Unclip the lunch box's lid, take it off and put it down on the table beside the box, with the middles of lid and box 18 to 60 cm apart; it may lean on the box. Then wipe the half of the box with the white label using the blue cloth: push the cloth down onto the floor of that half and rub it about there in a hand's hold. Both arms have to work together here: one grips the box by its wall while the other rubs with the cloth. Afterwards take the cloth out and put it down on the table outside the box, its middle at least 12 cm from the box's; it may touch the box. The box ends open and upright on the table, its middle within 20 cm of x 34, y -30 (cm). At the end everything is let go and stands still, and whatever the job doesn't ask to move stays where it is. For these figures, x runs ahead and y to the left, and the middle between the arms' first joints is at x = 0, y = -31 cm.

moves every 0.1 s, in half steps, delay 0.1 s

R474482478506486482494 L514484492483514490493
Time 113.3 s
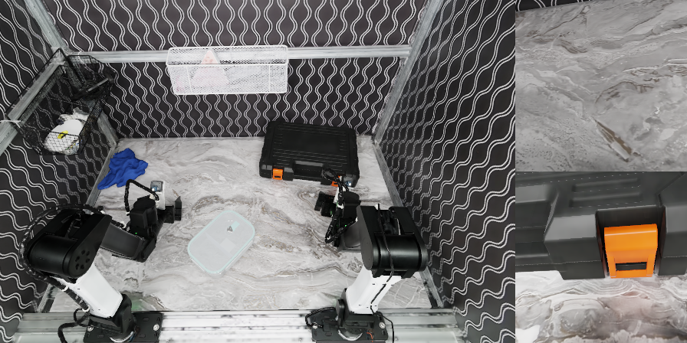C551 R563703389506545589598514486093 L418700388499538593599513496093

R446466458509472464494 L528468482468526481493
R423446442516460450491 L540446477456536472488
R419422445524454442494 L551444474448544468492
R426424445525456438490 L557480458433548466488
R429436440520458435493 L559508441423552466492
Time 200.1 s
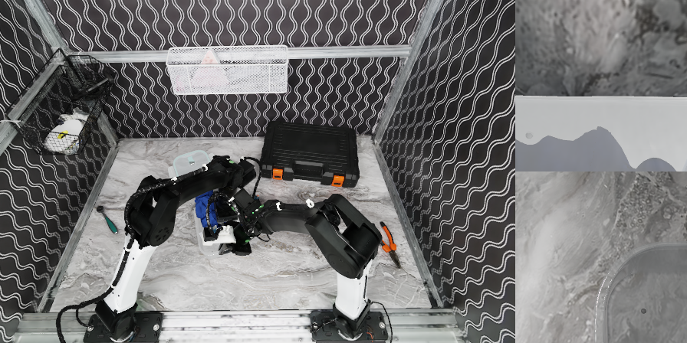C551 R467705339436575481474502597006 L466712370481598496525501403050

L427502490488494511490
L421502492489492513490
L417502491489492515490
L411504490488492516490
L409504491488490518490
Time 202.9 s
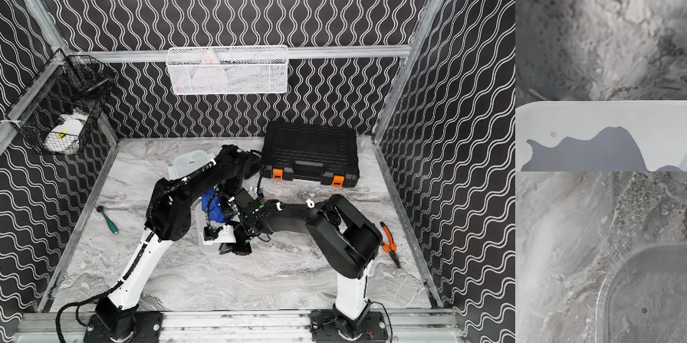C551 R468705340437575482476503597006 L469710374476596486529493405050

R496500499 L498490501510502497490
R496500499 L484490496509502496490
R496500499 L463484493511502493490
R496500499 L449474495512502491490
R496498501 L428474492509502494490
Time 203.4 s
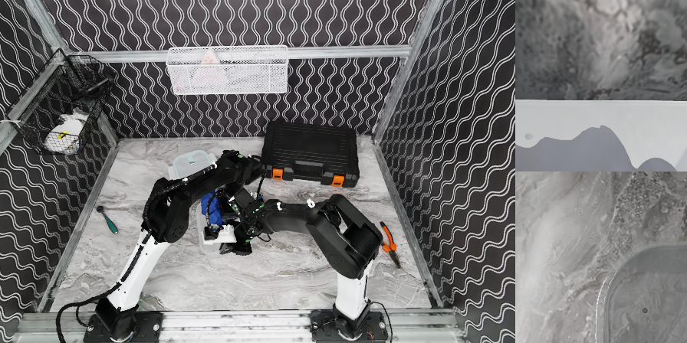C551 R468705339437575482476503597006 L468711371475596488528495404050

R495498503 L409474491
R498500507 L402476497
R498500509 L397480500500496506490
R501502510 L407482508497494511490
R501502512498506501495 L410486511496494518490
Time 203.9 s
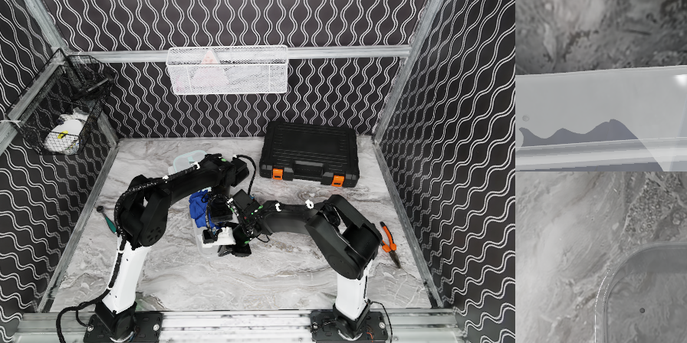C551 R467705338436574480472502596006 L463709368486599493524496403050

R503502512498506499495 L428490519495492522490
R503500512498506499495 L443490525495492522490
R503500512498506499495 L469492531495492522490
R503500512498506499495 L494496531497494521490
R503500512498506499495 L519500526499496519490
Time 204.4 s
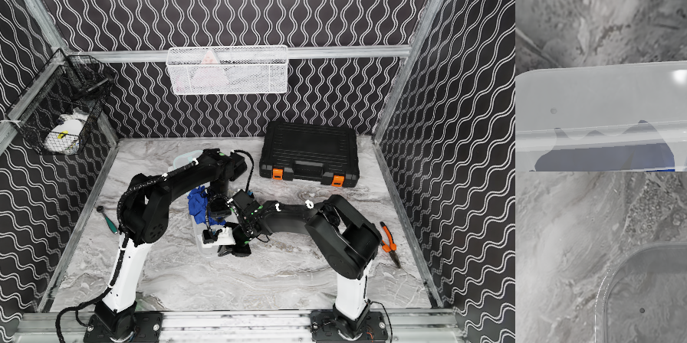C551 R467705338436574480472502596006 L462708372484598490526494404050

R503502512498506499495 L542498528503498512490
R503500512498506501495 L552496524506500507490
R498500509 L553496519507500502490
R497500505 L537494509
R494500502 L525494502
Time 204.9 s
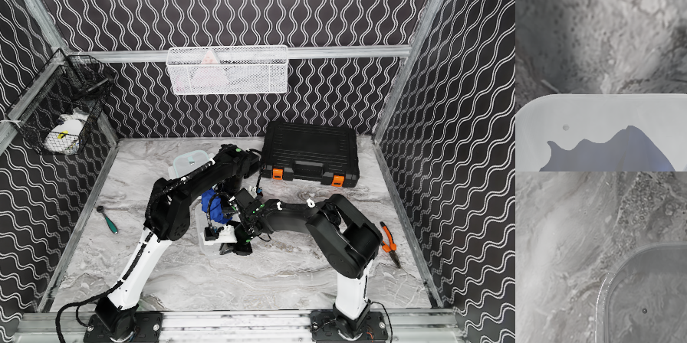C551 R468705339436575481475504597006 L468709375475596487529495404050

R491498498 L502494493505502495490
R491498498 L489494490507502494490
R494498500 L467488486508502492490
R494498502 L458484488508502490490
R494498502 L460482496506500490490
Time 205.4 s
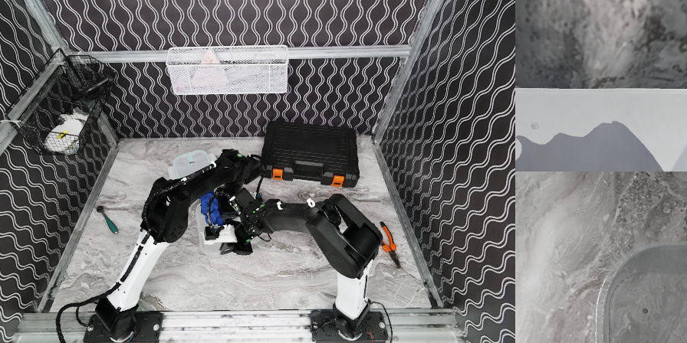C551 R468705339436575481475504597006 L467710371474596489527496404050

R497498503 L450482497
L441484495
L432484493
L427484490497496505490
L432486491494494508490
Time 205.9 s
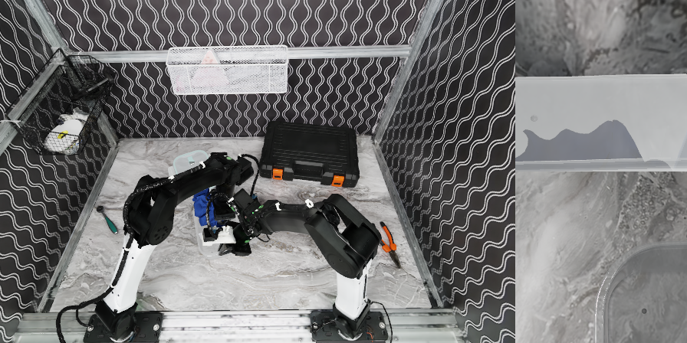C551 R467705339436574480474503596006 L464710370482598494525498403050

R503498503 L429486490493494512490
R503498503 L427488490493494512490
R503498503 L421488490493494514490
R505498503 L417488491491492515490
R505498505 L415488489490492517490
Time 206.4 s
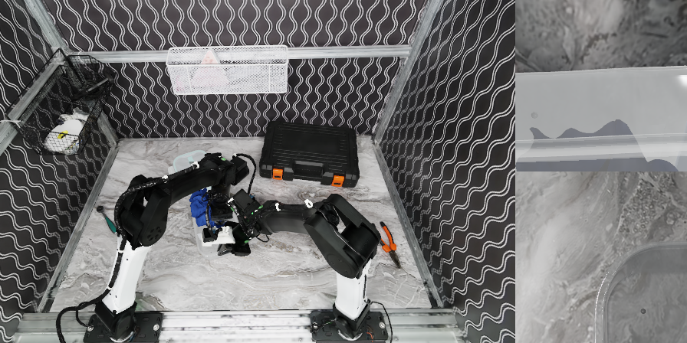C551 R467705339435574480473502596006 L463709370485599495523499403050

R507500504 L415488489490492517490
R507500504 L416490489490492519490
R509500504 L419490490490490519490
R509498504 L421490490491490521490
R509498504 L421490490491490521490
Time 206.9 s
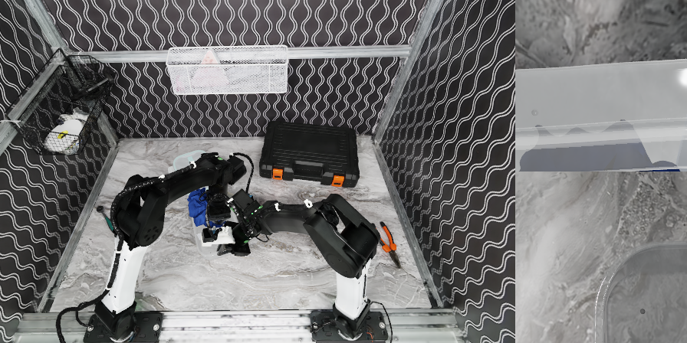C551 R466705339435574480473501596006 L462709370486599495523498403050

R509498504499504496495 L421490490491490521490
R509500504499504496495 L421490490491490521490
R509500504499504496495 L421490490491490521490
R509498504499504496495 L421490490491490521490
R509498504499504496495 L421490490491490521490
R509500504499504496495 L421490490491490521490
R509500504499504496495 L421490490491490521490
R509500504499504496495 L421490490491490521490
R509498504499504496495 L421490490491490521490
R509500504499504496495 L423490489491490521490
R509498504499504496495 L423490489491490521490
R509500504499504496495 L421490490491490521490
R509498504499504496495 L421490490491490521490
R509500504499504496495 L443476494492492517490
R509500504499504496495 L462460497493494514490
R509500504499504496495 L480442503494494508490
R509500504499504496495 L497434503497496503490
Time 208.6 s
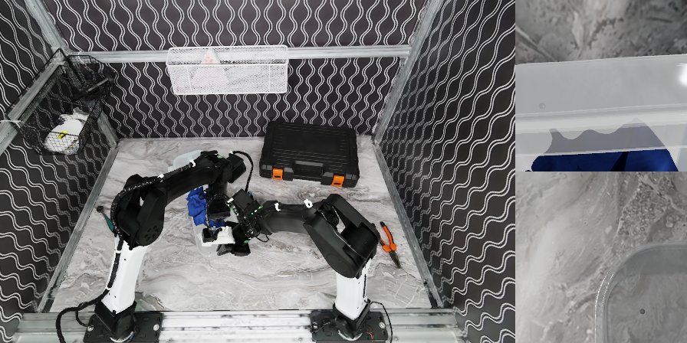C551 R466705339435573480473501596006 L461707371486599494524498403050

R509498504 L502412499506490492490
R507498504 L504390499515484479490
R505498503 L499370498523478469490
R504498501 L499346504533474460490
R504498501 L483356506540468454490
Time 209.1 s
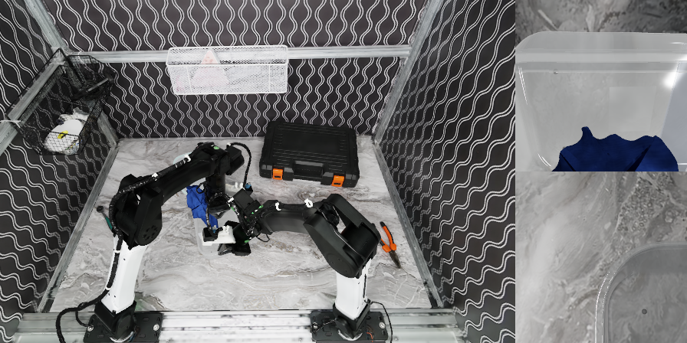C551 R467705339435574480474503597006 L462698371492599494531497405050

L473380509543466452490
L457416509544462447490
L451434519547460444490
L449442526553460441490
L451438535559462439490
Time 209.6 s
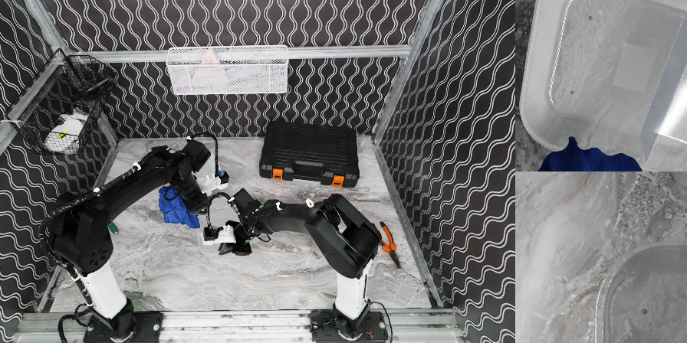C551 R468705339436574481475504597006 L451688367514598510553501415049

L450442540561464441490
L445446541561466443490
L434464540559472447490
L423476539558476452490
L433490538554482461490
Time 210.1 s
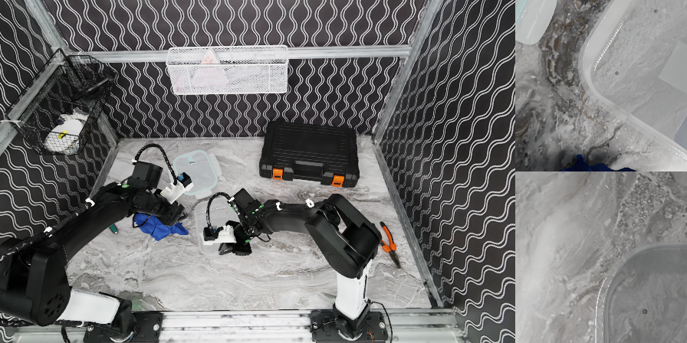C551 R468705339436574481475504597006 L435692366535587536575498434049

L446498539552490468490
L475508540548500479490
L492516541545504488490
L503514543540506494490
L503510543536506497490
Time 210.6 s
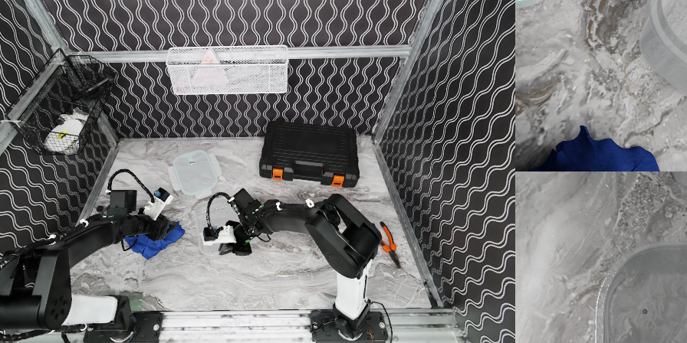C551 R468705339436574481475503597006 L425706365543577548581491442049

L500498546537504499490
L497498542533504502490
L497492530525502502490
L495498514515502502490
L491498504510500506490
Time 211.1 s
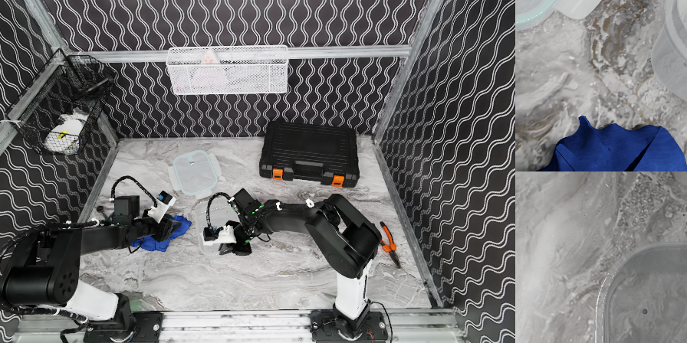C551 R468705339436574481475503597006 L427710369547569555579495439049

L487494507508498508490
L487494505508496508490
L486494504508496508490
L486496504506496509490
L486496504506496509490
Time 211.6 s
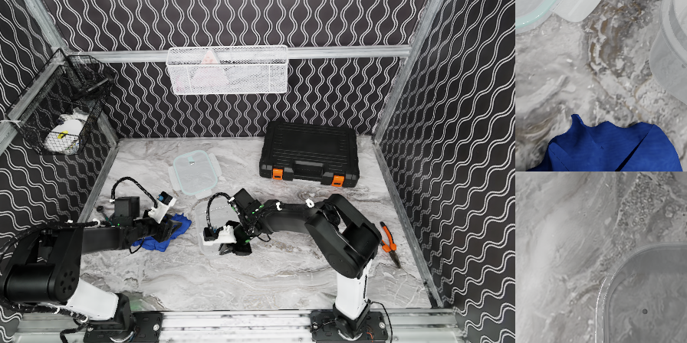C551 R468705339436574481474503597006 L427711370548568556579495438049

L486496504506496509490
L486496504506496509490
L486496504506496509490
L486496504506496507490
L486496504506496507490
L486496504506496507490
L486496504504496507490
L486496504504496507490
L486496504504496507490
L486496504504496509490
L486496504504496509490
L486496504504496507490
L486496504504496507490
L486496504504496509490
L486496504504496509490
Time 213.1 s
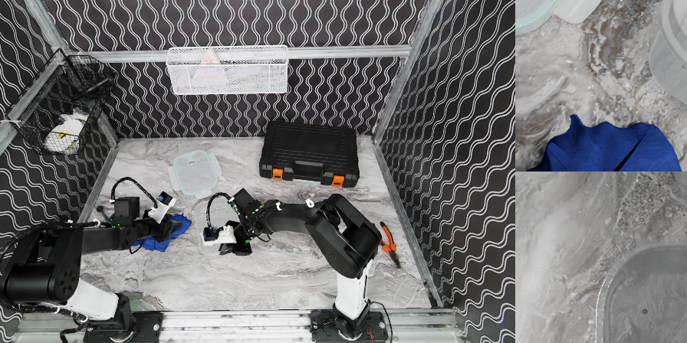C551 R468705339436574481474503597006 L427711370548568556579496438049

L486496504504496507490
L486496504504496507490
L486496504504496509490
L486496504504496509490
L486496504504496509490
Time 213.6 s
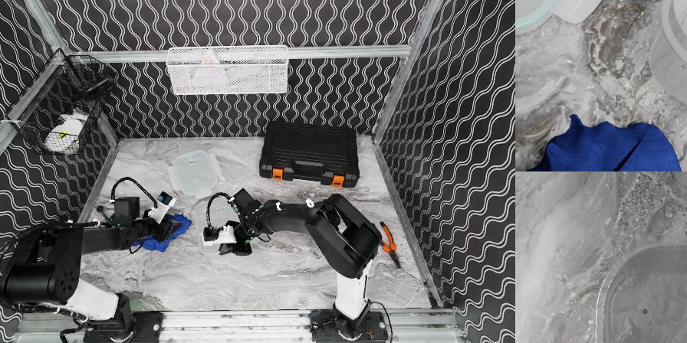C551 R468705339436574481474503597006 L427711370548568556579496438049

L486496504504496509490
L486496504504496509490
L486496504504496509490
L488494503504498507490
L488494503504498507490
R500494500 L488494503504498507490
R502490499 L488494503504498507490
R502488499 L488494503504496507490
R500484500 L488494503504496507490
R500484500500500500515 L488494503504496507514
R498484501501500502515 L488494503504496507514
R496466501501500504518 L490494503503498505533
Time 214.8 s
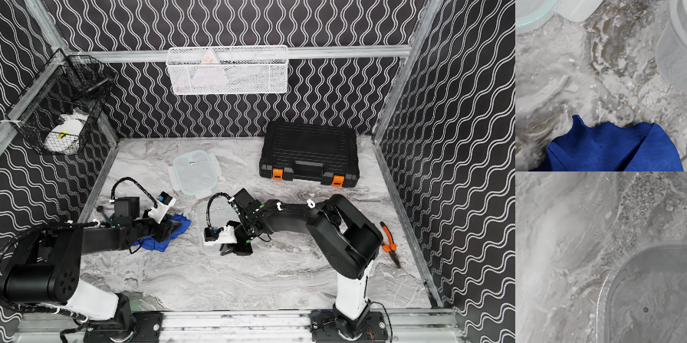C551 R469706339438576481476505597013 L426711370546568557579497439055

R487444505503498510507 L496494501504500501521
R488422509505496511508 L498470501504502499515
R487404514506496515505 L498446501505502497500
R499390521508496514500 L498424501507502496506
R516384523508496514500 L497412505507502496500
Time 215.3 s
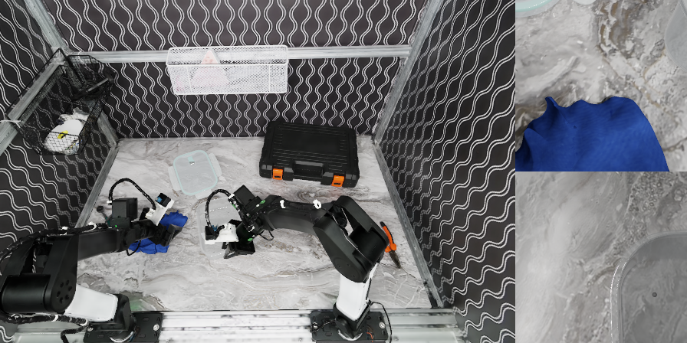C551 R472700338441578480477508597030 L424709367542571557580499440086

R531382523505494513500 L496404499505504495500
R536380520505492513500 L493402489503504495500
R520408507504490514500 L495416483500504494500
R503438495502488514500 L501434481500506492500
R491460490502488514500 L506452484499508490500
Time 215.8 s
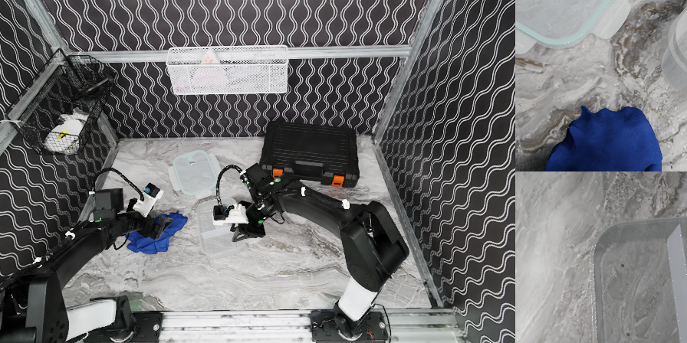C551 R479685343441579483481506598030 L420694366540570560582503442088

R484466496502488516500 L510458491500508492500
R479464499505490517500 L512454499504508491500
R476462502507490519500 L512448505508508492500
R478466504506492517500 L510448506510508491500
R483472506506494515500 L510448506510508491500
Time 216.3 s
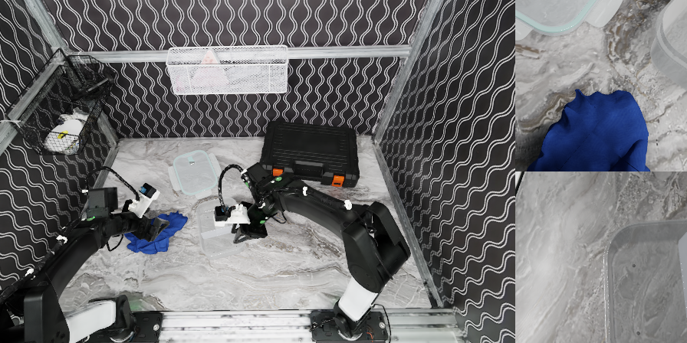C551 R480683341440578480477508597030 L419691363540572556582500442088

R487480505505498511500 L510448508510508491500
R493488504503498505500 L513452511512508491500
R497494505 L514458513512508491500
R499498504 L514462513512506491500
L514462515512506491500
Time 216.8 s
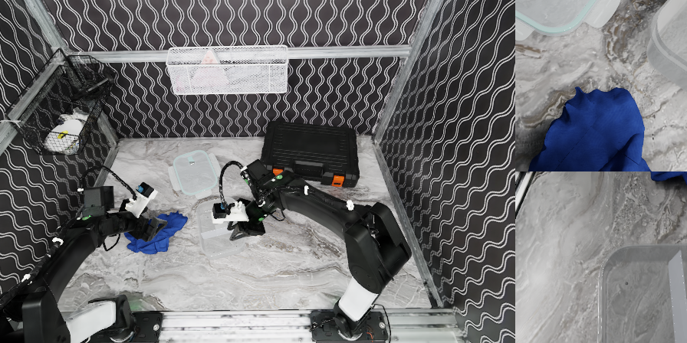C551 R477680342436574480474504597030 L419689361540573556581500442088

R502504501 L514462515512506491500
R502504501 L514462515512506491500
R502504499 L512466515511504493500
R502504499 L509476512509504494500
R502504499 L504486507505502497500
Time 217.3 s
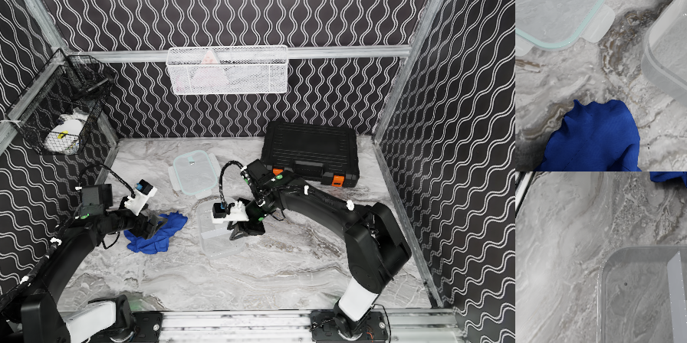C551 R477680342436574480474504597030 L420686363544570557580500440088

R502504501 L502494506
R502504501 L499496504
R502504499 L499498504
R502504499
R502504499
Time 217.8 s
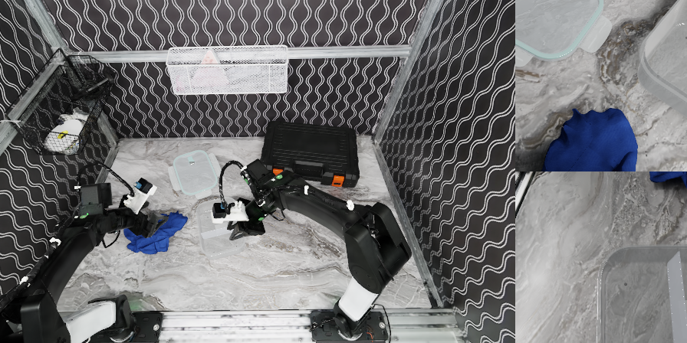C551 R477680342436574480474504597030 L421684363545568558579499439088

R502504499
R502504499
R502504499
R502504499
R500504500
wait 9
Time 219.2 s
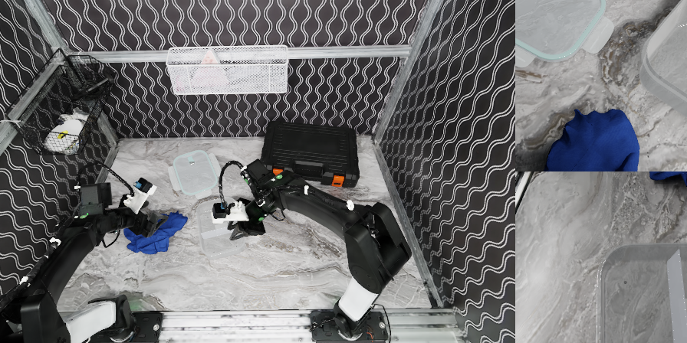C551 R478680342437575480474504597030 L420684364545568558580500439088

hold
hold
hold
hold
hold
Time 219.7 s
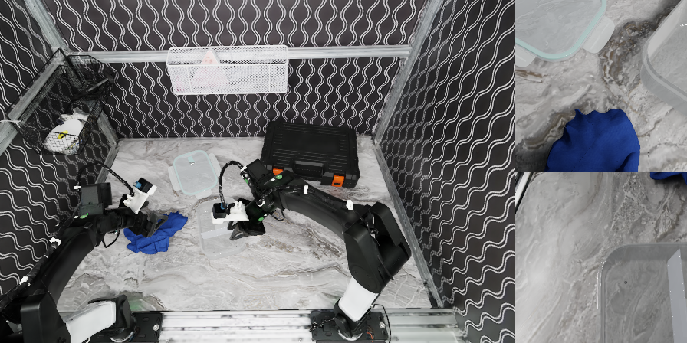C551 R478680342437575480474504597030 L420684364545568558580500439088

done
